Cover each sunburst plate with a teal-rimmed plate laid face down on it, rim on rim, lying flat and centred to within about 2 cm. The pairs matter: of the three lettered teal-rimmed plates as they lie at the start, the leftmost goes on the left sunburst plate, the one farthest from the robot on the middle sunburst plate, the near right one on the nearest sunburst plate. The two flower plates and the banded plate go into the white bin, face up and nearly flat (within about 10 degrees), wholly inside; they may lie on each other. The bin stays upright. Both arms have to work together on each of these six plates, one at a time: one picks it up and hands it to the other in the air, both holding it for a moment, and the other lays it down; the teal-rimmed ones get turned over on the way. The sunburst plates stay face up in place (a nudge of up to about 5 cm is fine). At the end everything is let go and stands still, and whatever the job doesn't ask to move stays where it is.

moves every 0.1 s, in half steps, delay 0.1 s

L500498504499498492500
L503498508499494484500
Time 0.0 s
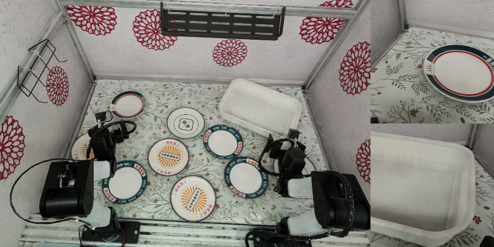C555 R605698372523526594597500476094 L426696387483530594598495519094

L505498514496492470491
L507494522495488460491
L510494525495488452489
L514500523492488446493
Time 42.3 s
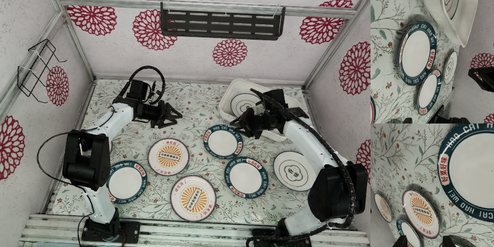C555 R547681372439572533559569459027 L499680380587548509548412507038

R459516463502506494500
R445518454502502496500
R462516465
R462516469502504496500
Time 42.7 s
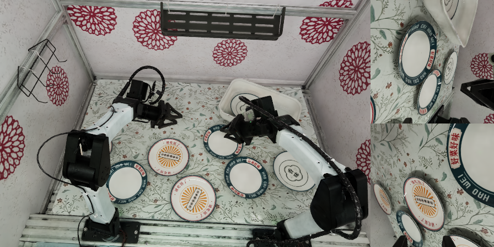C555 R537682365436571531560570462027 L499680380587548509548412507038

R460518469502506496500
R445522456502502496500
R460518465502504496500
R462516470504506496500
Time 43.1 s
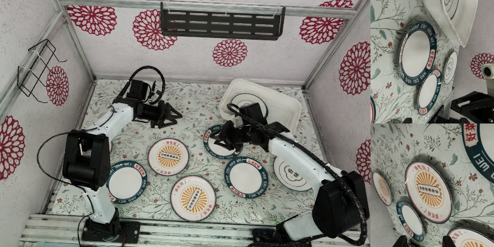C555 R526683358434570527560571465027 L499680380587548509548412507038

R460518473504506496500
R445522462504504496500
R462520470504506496500
R464526474504508496500
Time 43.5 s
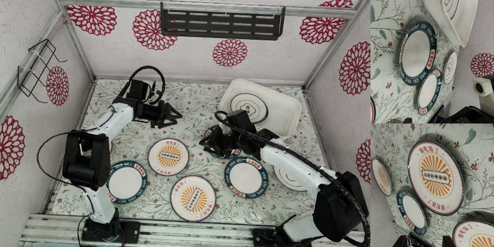C555 R516685352431568524561573468027 L499680380587548509548412507038

R462532478504508496500
R450538469504504494500
R460538475502506494500
R460544479502506494500
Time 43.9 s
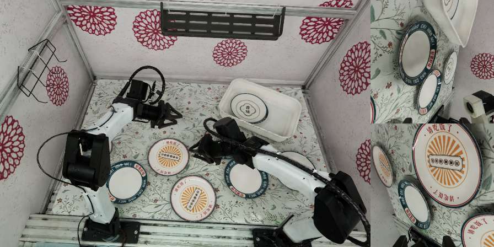C555 R506686346429566523560575472027 L499680380587548509548412507038

R458548479502508494500
R444548472502504494500
R460542479502506494500
R461534485504506496500
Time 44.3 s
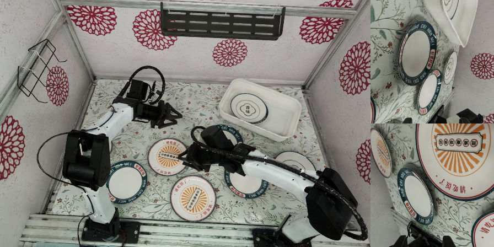C555 R496690340427566519561575475027 L499680380587548509548412507038

R453528489508506499500
R437528482508504501500
R449524487508504499500
R449524489508504501500
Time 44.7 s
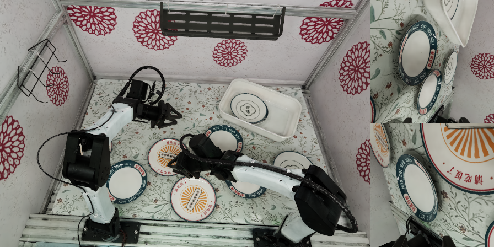C555 R487694334425565515561576478027 L499680380587548509548412507038

R449520493510504501500
R445526490510502501500
R451528487508502501500
R472520500508506499500
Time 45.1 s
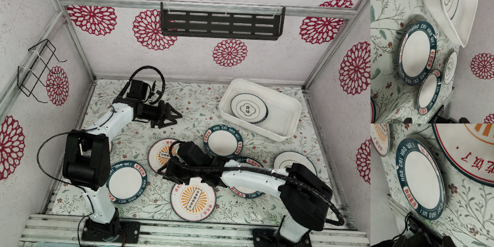C555 R479697329423563513560578482027 L499680380587548509548412507038

R480518507508504501500
R483518509510504501500
R482524507508502501500
R484526501508500499500
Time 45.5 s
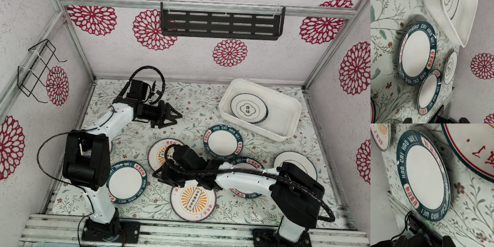C555 R475699329421561512559579484027 L499680380587548509548412507038

R486522501508500499500
R488520501508498499500
R488520499508498499500
R488522499508498499500
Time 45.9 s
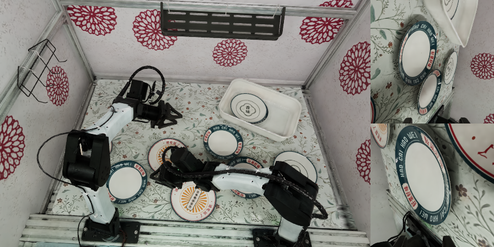C555 R473701328420559511558580487027 L499680380587548509548412507038

R490520499506500498500
R494516500506502498500
R498510504506502498500
R500508506506504498500
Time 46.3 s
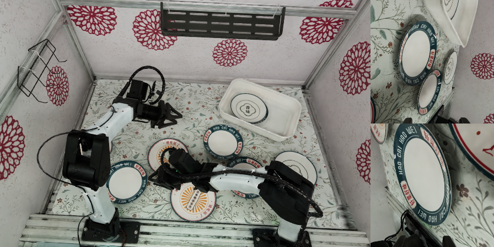C555 R472702327420559509558581488027 L499680380587548509548412507038

R500510506506504496500
R502512506506504496500
R502512506504504496500
R502510506504504496500
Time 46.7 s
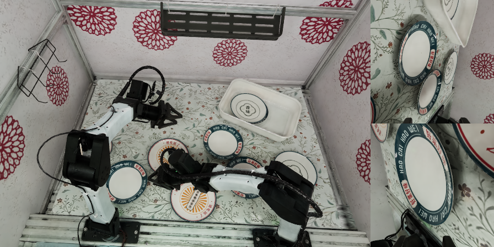C555 R471702327420559509558581489027 L499680380587548509548412507038

R502508506504504498500
R502504506
R502502502
R502504500
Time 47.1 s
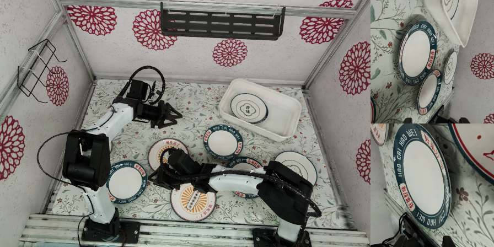C555 R471703328420559512558581490027 L499680380587548509548412507038

R504504500
R504504498
R504504498
R504504498
R504504498
R504504498
R502504498
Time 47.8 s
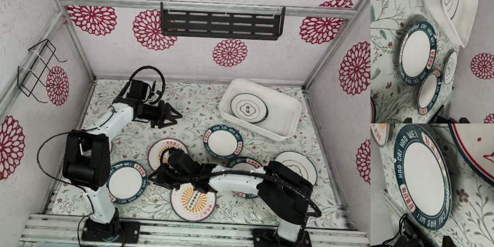C555 R471703328420559512558581490027 L499680380587548509548412507038

hold
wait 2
R484520505498504498500
R469540512498508498500
R461552515498508498500
